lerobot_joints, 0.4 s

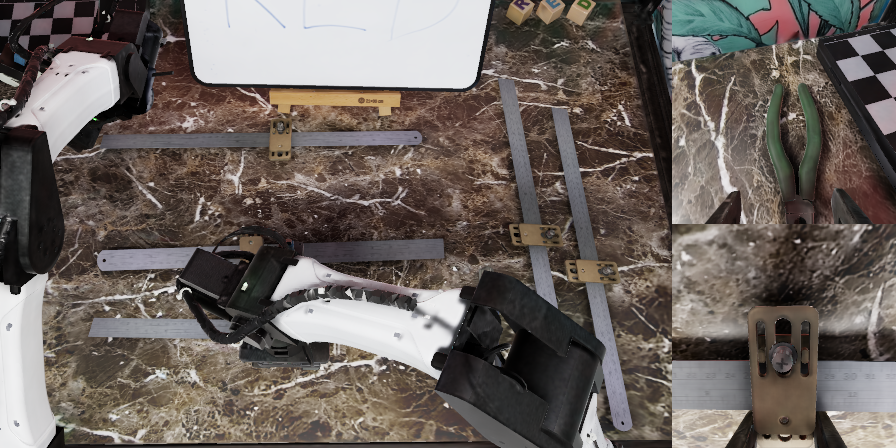R joints 64 118 82 -57 0 65, 161 25 30, -2 -4 -100, -3 -100 4, 32. L joints -8 138 105 -52 -55 -82, 487 368 61, 19 79 -58, 97 -24 -1, 55. Camera 3 -14 839, 38 -2 -93, -1 -100 2
{"right_j1.pos": 64.3, "right_j2.pos": 117.9, "right_j3.pos": 82.2, "right_j4.pos": -56.7, "right_j5.pos": -0.1, "right_j6.pos": 64.9, "right_grip.pos": 34, "left_j1.pos": -7.8, "left_j2.pos": 137.5, "left_j3.pos": 105.2, "left_j4.pos": -51.9, "left_j5.pos": -55.1, "left_j6.pos": -82.1, "left_grip.pos": 59}

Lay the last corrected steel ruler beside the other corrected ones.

{"right_j1.pos": 60.2, "right_j2.pos": 105.5, "right_j3.pos": 80.2, "right_j4.pos": -65.0, "right_j5.pos": -0.3, "right_j6.pos": 69.0, "right_grip.pos": 0, "left_j1.pos": -7.8, "left_j2.pos": 137.5, "left_j3.pos": 105.2, "left_j4.pos": -51.9, "left_j5.pos": -55.1, "left_j6.pos": -82.1, "left_grip.pos": 59}
